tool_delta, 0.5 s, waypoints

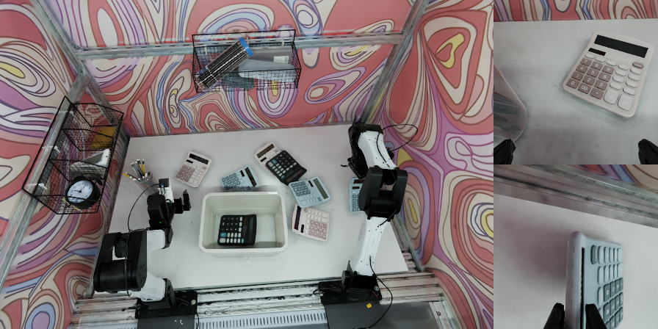R 430 895 531, 34 92 -17, 21 -26 -94, 14. L -312 917 491, -5 44 90, 100 2 5, 95. Camera 997, -2 83 56, 100 2 0

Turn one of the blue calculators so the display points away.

R481491529494495499486 L500500500
